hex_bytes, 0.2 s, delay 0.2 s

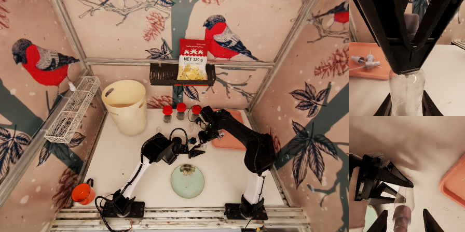R 203 790 497, -11 99 5, 87 7 50, 47. L 200 869 485, 100 5 5, 5 1 -100, 36. Camera 916, 2 75 66, 100 -3 0

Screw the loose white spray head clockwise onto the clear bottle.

800800800817809806835800800800800800800DA1
